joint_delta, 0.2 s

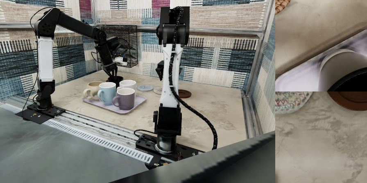R joints 18 110 98 -70 1 18, 376 -186 122, 11 1 -99, -1 -100 -1, 75. L joints -25 98 76 -52 5 8, 331 132 100, 18 -20 -96, -56 -82 7, 37. Camera -446 -425 395, 82 42 -38, 46 -89 0

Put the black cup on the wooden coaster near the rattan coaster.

R595382397500506465486 L500504489531501490499
